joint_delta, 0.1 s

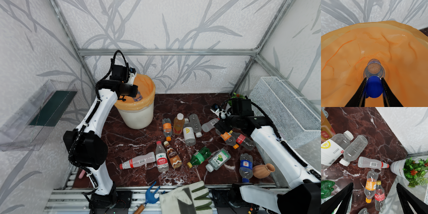R joints 4 75 63 -41 2 -42, 349 -289 198, 61 1 -79, 56 -71 43, 88. L joints -8 108 111 -49 4 7, 506 217 280, 68 -17 -71, -28 -96 -4, 29. Camera -49 59 795, 64 0 -77, -1 -100 0

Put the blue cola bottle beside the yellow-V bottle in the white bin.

R463570528433493514501 L500573579405535592471
